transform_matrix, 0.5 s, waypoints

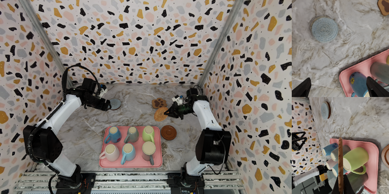R 315 -201 202, 16 77 -62, -13 -61 -78, 5. L 379 190 191, 37 -28 -88, -36 -92 14, 91. Camera -137 -56 886, 65 -2 -76, -1 -100 2
right matrix: 0.978 -0.131 0.159 0.315 -0.206 -0.609 0.766 -0.201 -0.003 -0.782 -0.623 0.202; gripper: 0.005
left matrix: 0.854 -0.365 0.370 0.379 -0.271 -0.920 -0.282 0.190 0.444 0.141 -0.885 0.191; gripper: 0.091

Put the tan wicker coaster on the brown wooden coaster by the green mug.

right matrix: 0.968 -0.138 0.208 0.281 -0.250 -0.523 0.815 -0.252 -0.004 -0.841 -0.541 0.165; gripper: 0.000
left matrix: 0.741 -0.422 0.523 0.374 -0.344 -0.907 -0.245 0.200 0.577 0.002 -0.816 0.257; gripper: 0.092
